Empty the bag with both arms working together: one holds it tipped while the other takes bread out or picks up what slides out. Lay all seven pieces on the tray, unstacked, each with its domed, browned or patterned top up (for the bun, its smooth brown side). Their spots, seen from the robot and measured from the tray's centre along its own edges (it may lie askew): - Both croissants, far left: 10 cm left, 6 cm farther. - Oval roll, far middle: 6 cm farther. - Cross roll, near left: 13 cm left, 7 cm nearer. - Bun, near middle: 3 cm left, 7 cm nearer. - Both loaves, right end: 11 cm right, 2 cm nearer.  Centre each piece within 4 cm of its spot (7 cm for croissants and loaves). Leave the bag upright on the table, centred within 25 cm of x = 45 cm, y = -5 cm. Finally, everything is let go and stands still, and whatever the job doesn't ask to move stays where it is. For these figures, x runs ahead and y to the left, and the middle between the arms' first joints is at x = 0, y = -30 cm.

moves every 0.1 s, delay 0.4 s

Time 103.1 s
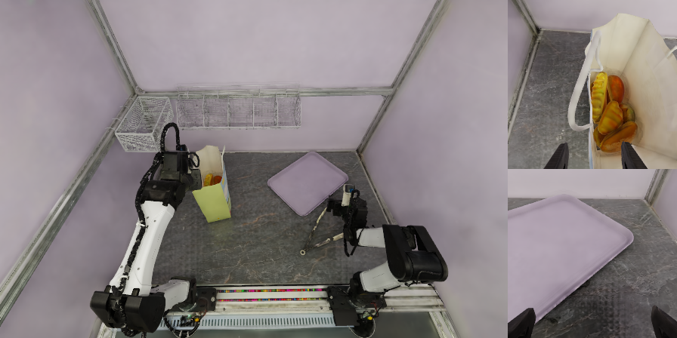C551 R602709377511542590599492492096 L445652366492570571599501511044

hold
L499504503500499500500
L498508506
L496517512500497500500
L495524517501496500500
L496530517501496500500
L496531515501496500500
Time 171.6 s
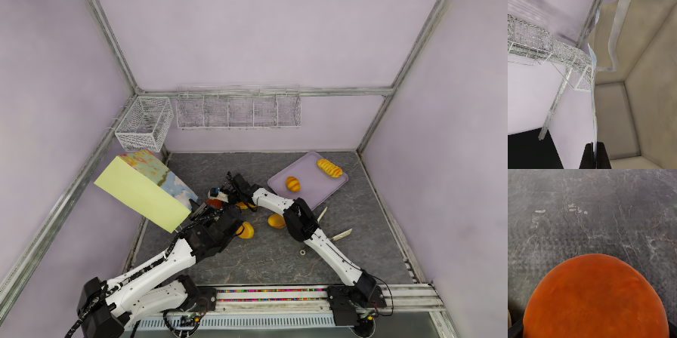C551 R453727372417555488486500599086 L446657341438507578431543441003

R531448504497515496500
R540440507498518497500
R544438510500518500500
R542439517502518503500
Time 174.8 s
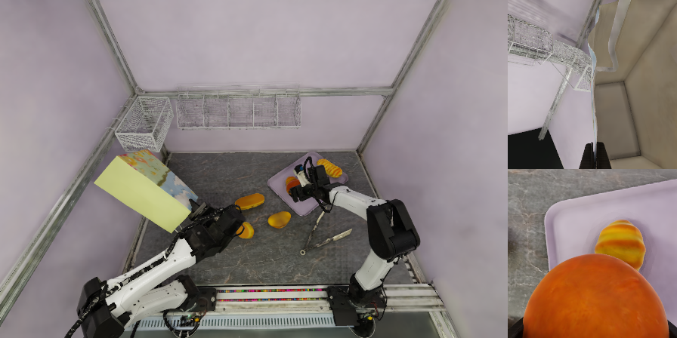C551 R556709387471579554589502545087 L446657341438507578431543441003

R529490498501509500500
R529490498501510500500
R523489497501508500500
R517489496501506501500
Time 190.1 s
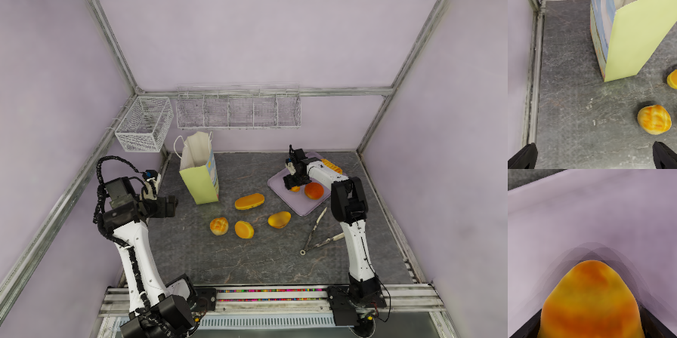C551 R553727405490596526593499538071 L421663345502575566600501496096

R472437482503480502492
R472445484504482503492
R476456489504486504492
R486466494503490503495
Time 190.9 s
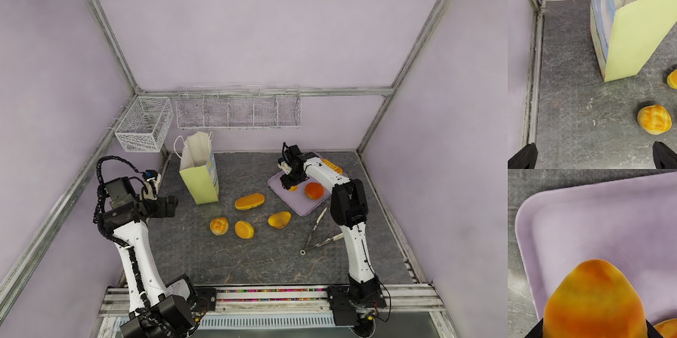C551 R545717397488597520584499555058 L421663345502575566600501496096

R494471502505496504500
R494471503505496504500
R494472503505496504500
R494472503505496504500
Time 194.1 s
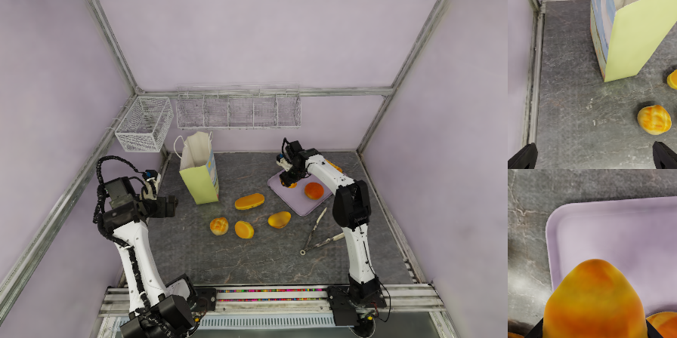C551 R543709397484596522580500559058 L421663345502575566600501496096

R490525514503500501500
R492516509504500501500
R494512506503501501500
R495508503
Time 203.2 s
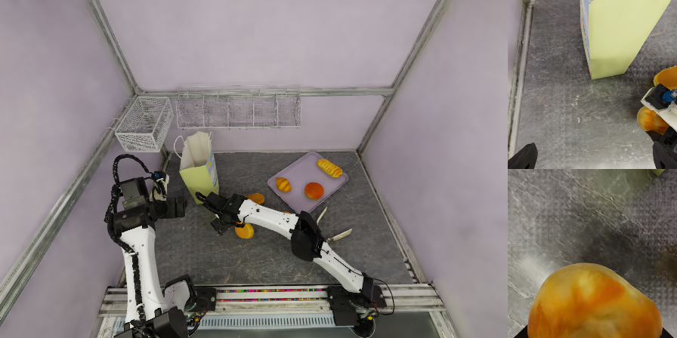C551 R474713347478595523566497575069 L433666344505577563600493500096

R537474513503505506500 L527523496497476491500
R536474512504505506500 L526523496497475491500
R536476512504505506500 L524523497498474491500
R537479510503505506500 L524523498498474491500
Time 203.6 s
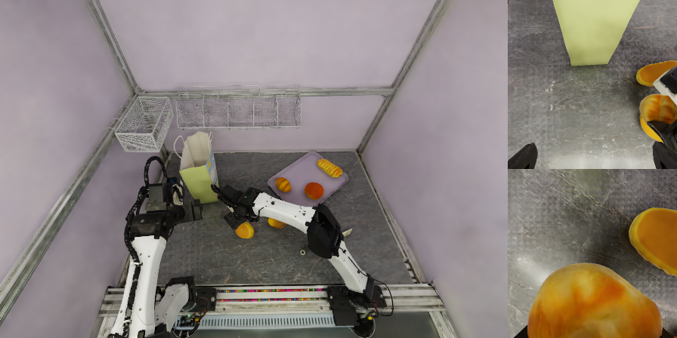C551 R490710351481595524572497569069 L447672341506581558598484513096

R537481510503504505500 L526525498497475491500
R537481511503504505500 L526527499497475491500
R537482510503504505500 L527529498497475491500
R538483509503504505500 L527528498498475491500
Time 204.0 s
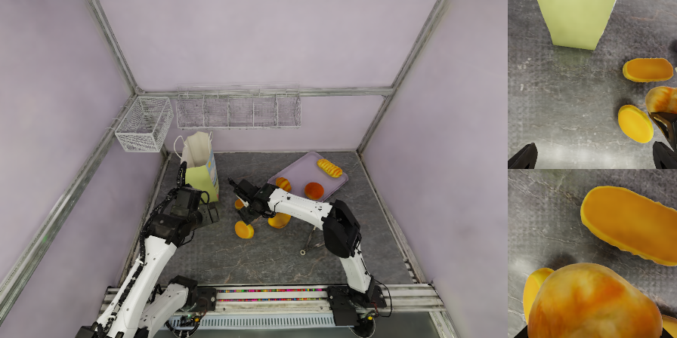C551 R502708355482595526576497564069 L458677338506583556593476527096

R525484505503502505500 L516520499499480494500
R524484505503502504500 L515519500500481494500
R526485506503502504500 L519523498499481494500
R535487506502503503500 L526529496498481493500
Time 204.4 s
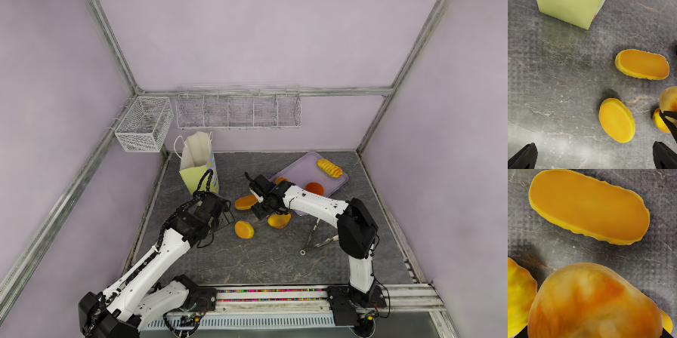C551 R516708359483595527581497559069 L470686337505587550585471543096

R528486506502502503500 L518526496498485495500
R528486506503502504500 L516524497499484495500
R530487506503502504500 L519524497499483494500
R536489504502503503500 L525529496498483494500
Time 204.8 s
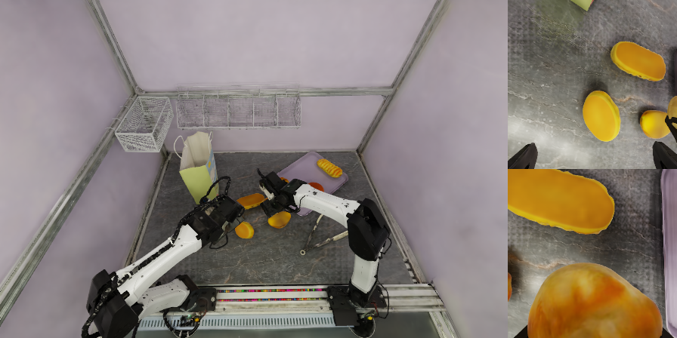C551 R525707362484595528583498555069 L479691336505588548576465555096

R540490508502504503500 L520527496498485496500
R540493509503504503500 L512520498499487497500
R538496507503503503500 L506514500501489498500
R524494503503501503500 L501509500501492499500
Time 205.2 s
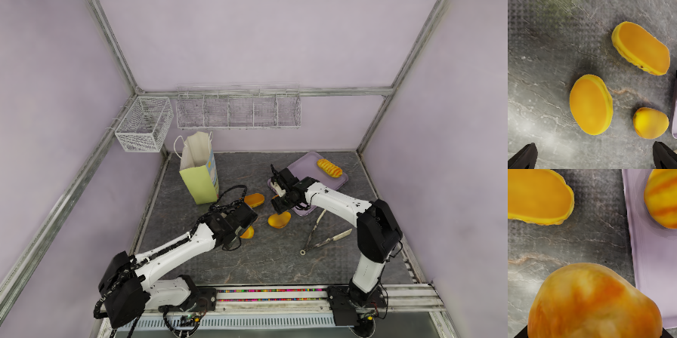C551 R537707365485594529586498550069 L488698334506589545565462565096

R519494503503500503500 L497507500501495501500
R516494504503499503500 L494505500501497503500
R517496503503500503500 L493505500501498504500
R518496503503501503500 L492505499501498504500
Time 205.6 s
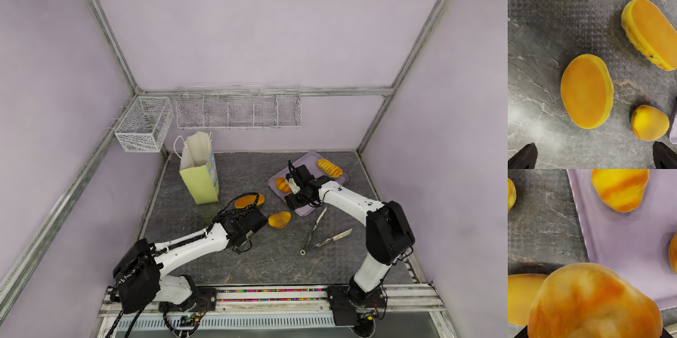C551 R551708368488595530590497543069 L494702334507589544556460572096

R514494501503500503500 L492505499501499504500
R508492500503499503500 L493505499501499504500
R506491500503499503500 L493506498500499504500
R505492500503499503500 L494505498499500503500
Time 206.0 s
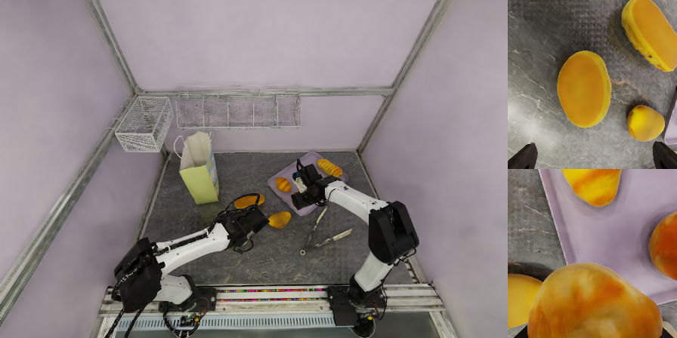C551 R557710370489595530591498541069 L494702334507589545554459573096

R506493499503499503500 L496504498
R506493499503500503500 L497502498
R506492499503500503500 L498502499
R503491499503499503500 L498501499
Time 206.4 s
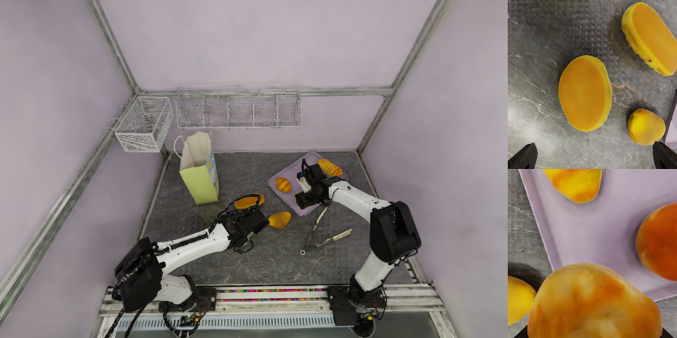C551 R561711371489594531591498540069 L493703334504589546554459573096

R500490498503499503500 L498501499
R498490497503498502500
R497490497503499502500
R497490497503499502500
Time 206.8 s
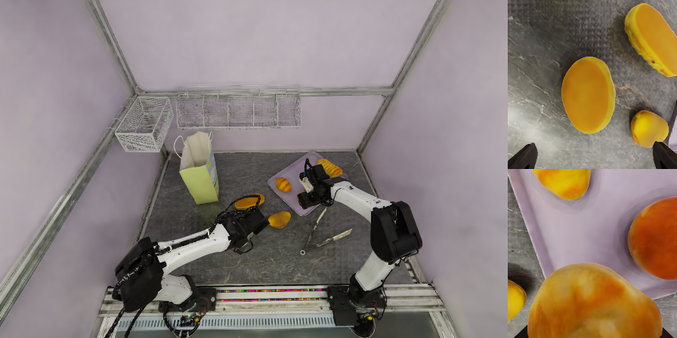C551 R563712372489594531592498539069 L492703334504589546555460573096

R497490497502499502500
R497491497502499502500
R498495498
R499499498
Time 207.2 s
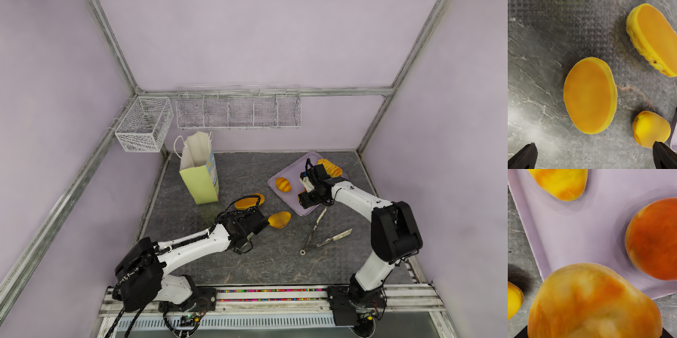C551 R564711372489594532592498539069 L492703334504589545555460573096

R499502498
R499502499
hold
hold
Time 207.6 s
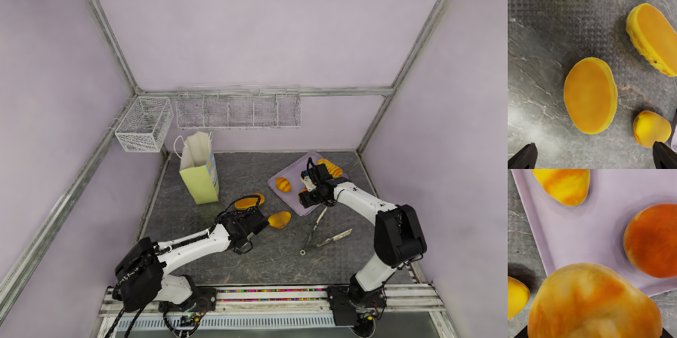C551 R563709372487593534592499540069 L492703334503589545556461573096

hold
R498506505500500500490 L501507502
R497511510 L501514505500499499500
R495523515 L502526511
R493535519 L504534518501499497500
R493532517 L507527518502499496500
R495532513 L510522520503500494500
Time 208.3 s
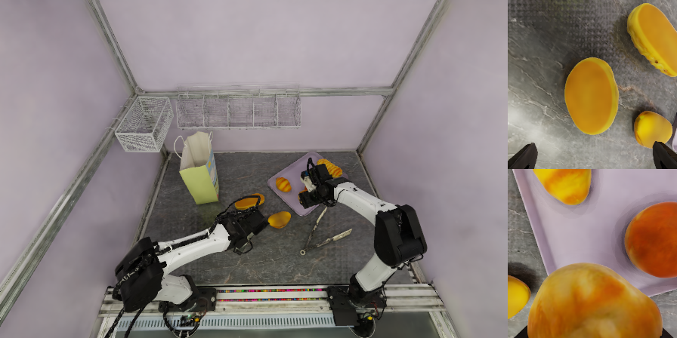C551 R563709372486593534592499540069 L492705333503589545556462573096

R497531510 L513517521504501494500
R498530506 L511514519504500494500
R498527504 L509511515503501496500
R498517504 L508503511503500496464
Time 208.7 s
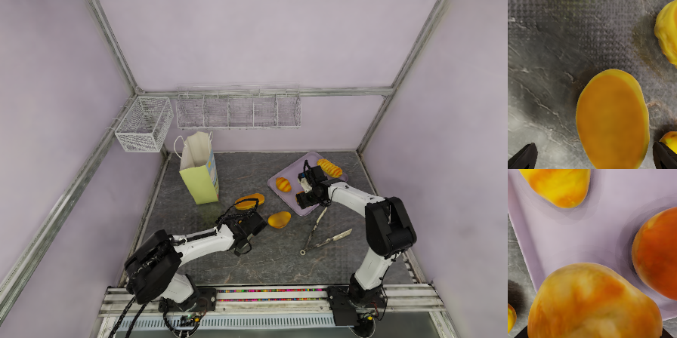C551 R562718376487593533592499540069 L490716336501590543556464575096

R498511505 L507499510503500496464
R499508504500500500524 L505498507502500497460
R500509501499500500524 L504499505501500498466
R501507499498500500516 L503499505501500498470
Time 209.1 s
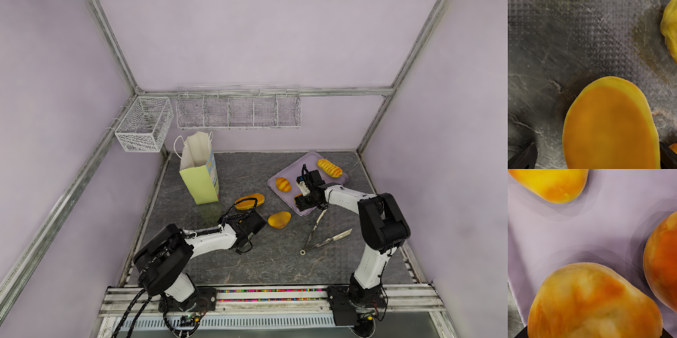C551 R561725376487593534592499540069 L492721340503590544555462574080

R501505497 L503499505501500498470
R503491492499499500500 L503497504501500498470
R505477486501498500500 L503495502
R505477486 L502496501
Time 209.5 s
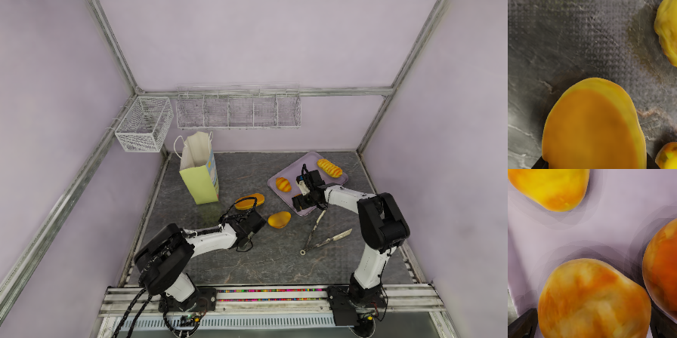C551 R561724378486593535592499540092 L492721340504589544555461574058

R503464485506494502500 L502483499500501497490
R502459483509490504500 L502470496500502495490
R499464480511487505505 L504455495499504491490
R496467484513486506505 L507445495499505488490
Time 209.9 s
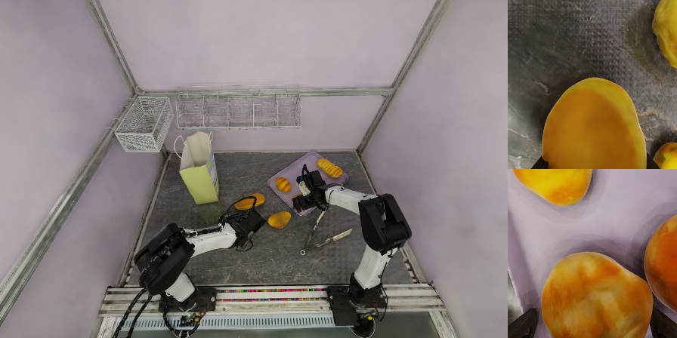C551 R561719375485592537591499542092 L492720341505589545555460574058

R494477490512488505500 L508452496498505489490
R491478493514486506500 L511458495495507487490
R489475494517485507500 L514463494493509485490
R488469493520483509500 L519460496493511481490
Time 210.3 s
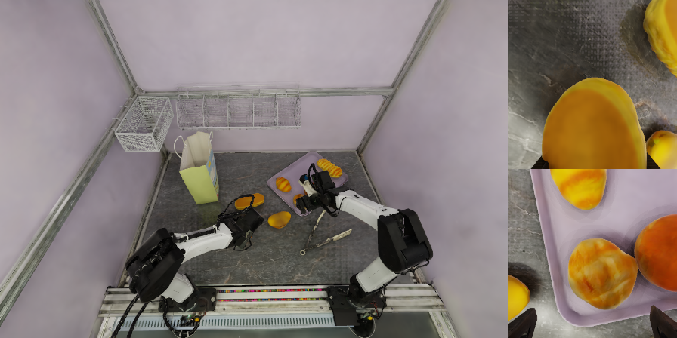C551 R561709369475586544586498552096 L494709340514589544553456572058

R486465494522482510500 L525455497494513477490
R485464495523482510500 L528454498494514475490
R484465494523481510500 L530454497494515475490
R484465493523481510500 L530454496494515474490
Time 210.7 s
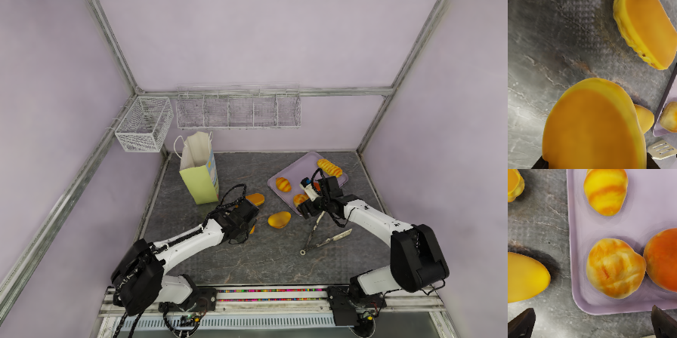C551 R559705365465580549579497561096 L496702340526589538552454572058

R484464493523481510500 L531452496495516473490
R483464492523481510500 L531453496495515473490
R483464491524480510500 L531453496495515473490
R484465490524480510500 L532454497495516473490
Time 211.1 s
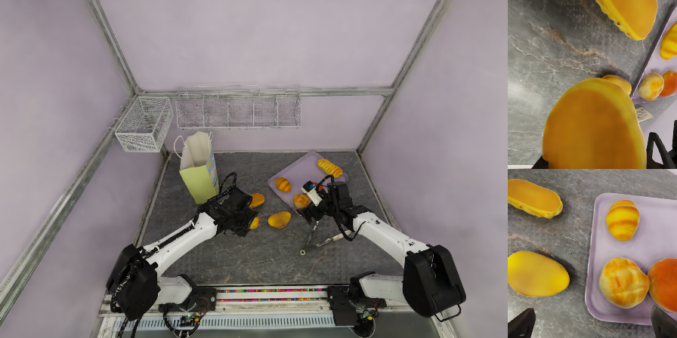C551 R555697361448564556566490574096 L503690341551582528547447570058

R484464489524480511500 L532453499495516472490
R484464489524480511500 L533451499496515471490
R484463487524480511500 L532449499497515470490
R484464486524480510500 L532448499497515470490
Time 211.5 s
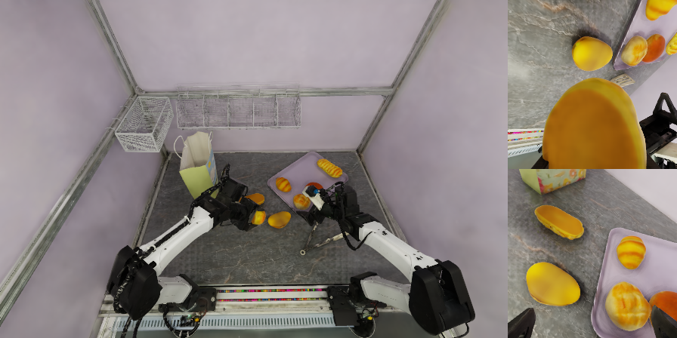C551 R551690358434551556556482581096 L509682340568572517543443570058

R485464485525480510500 L530448500496515470490
R486464485525480510500 L529448500496514470490
R487465484525480511500 L527449499496514471490
R487466483524480510500 L522453499498512475490
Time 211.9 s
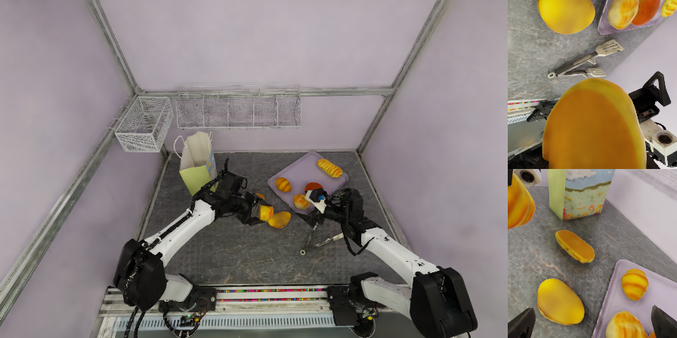C551 R546682354419531550541469586096 L517673341585553502537438569058

R487470483523481510500 L517458498499510479490
R488472483522482510500 L511466498501507485490
R490475484520483509500 L507472497502506489490
R492478486516486508500 L504479497502505492490
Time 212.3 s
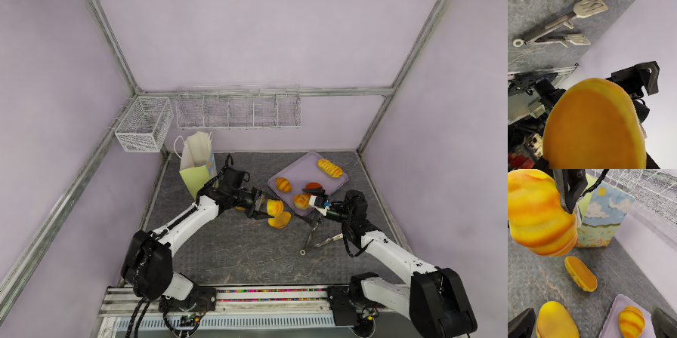C551 R543675351410515540530456584096 L524667341593535492530436570058

R493479488514488507500 L503483497501504494490
R495483489511490506500 L503485498501503495490
R495486491508492505500 L503486498502503495490
R496488492507493504500 L502487499502502496490
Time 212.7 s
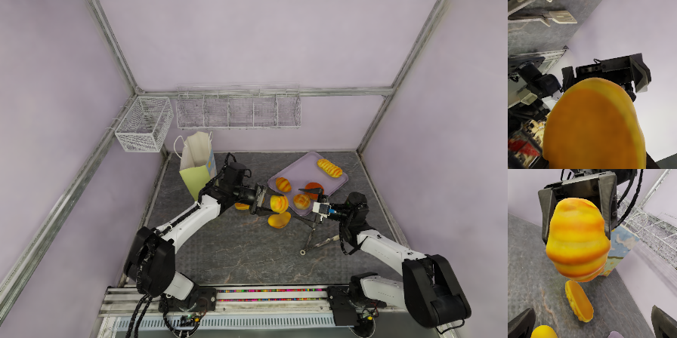C551 R539668347403501526521442579096 L526662341596527488527433570058

R497490494505495503500 L502490499502502497490
R496492495504495503500 L501492500
R496492495503495504500 L501495500
R496494498501496503500
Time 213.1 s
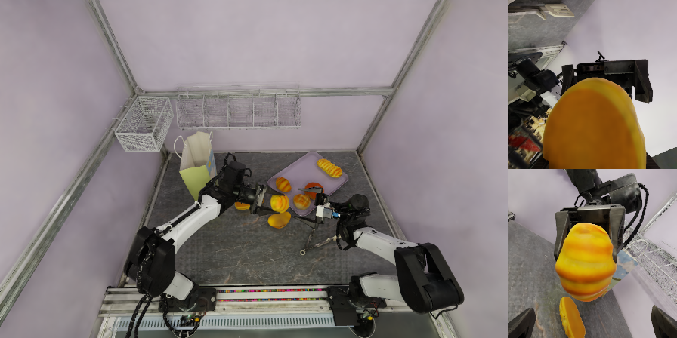C551 R538664344401493516516433572096 L526660341596523486526432569058

R497495499500498502500
R498495500
R498496502
R499497503497500501500
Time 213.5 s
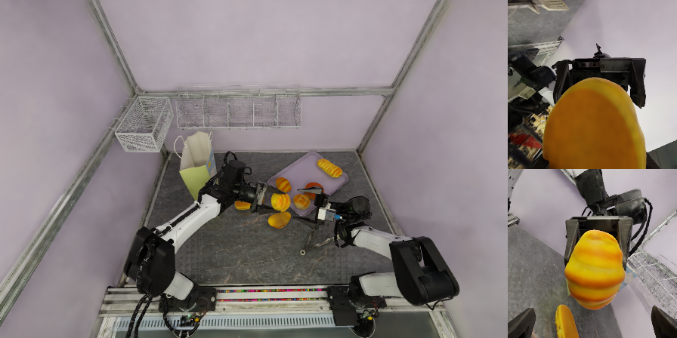C551 R537663342401491511514430570096 L527658341597522486526431568058

R499497503497500501500
R499497503
R499498503
R499498504
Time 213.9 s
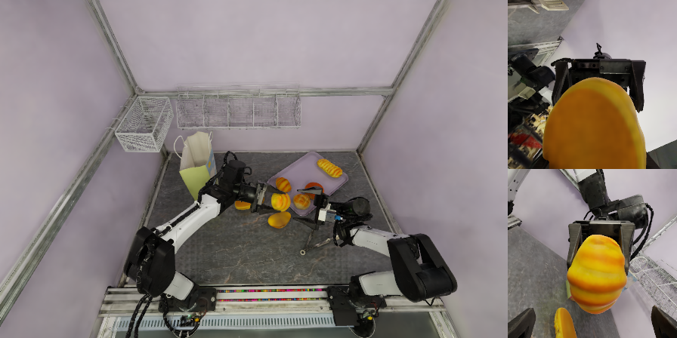C551 R537662341401490509514429569096 L527658341597522486526431568058

R500499504
R500499503
hold
hold
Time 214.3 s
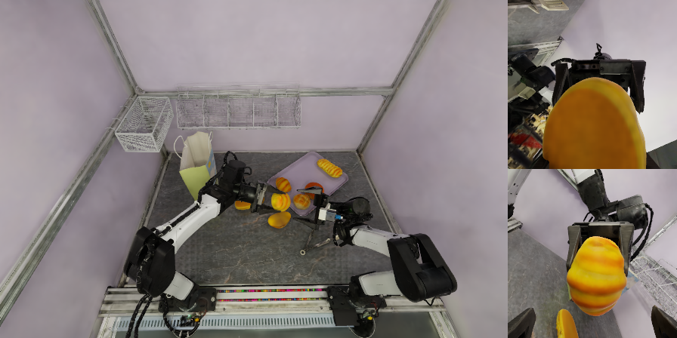C551 R536661342401490509513431571096 L527658341597522486526431568058

hold
R494500503 L499501500500499501506
R488502504
R475504508
R467508513
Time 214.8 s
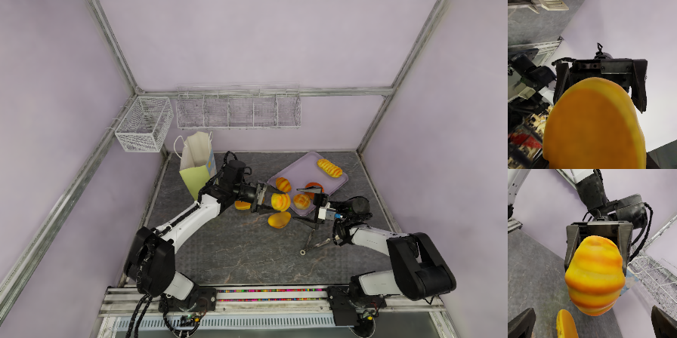C551 R536661342401490509513431571096 L527658341597522486526431568058

R465509516500503499500
R468509517501504499500
R477507515501505499500
R483505513502504499500
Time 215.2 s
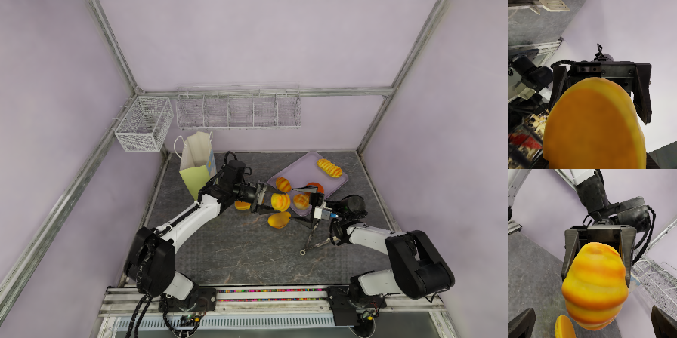C551 R527662343401489506512431571096 L526658341596523486526432568058

R491504509502504499495
R496503505502502499495
R499503502502501499492
R499502501502501499492
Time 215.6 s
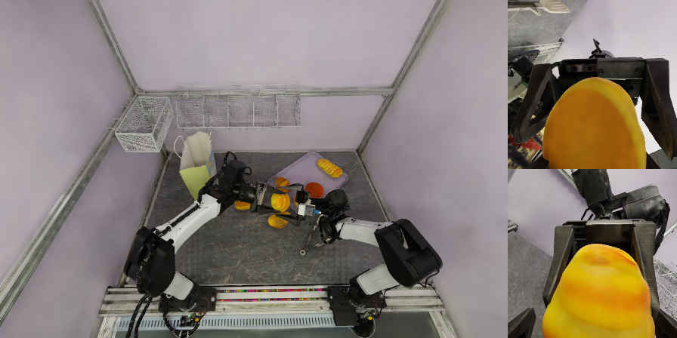C551 R520663346401490508513432572096 L526658341596523486526432568058

R499502501502500500492
R499502500501500500492
R499501500501500500492
R500498499502500500492
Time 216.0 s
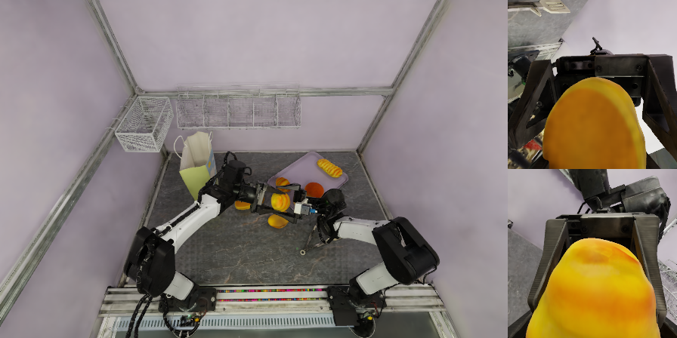C551 R519664348401490510514431571086 L526658341596523486526432568058

R500497499502500500492
R500498499502500500492
R500498499501500500492
R500498499500500500492
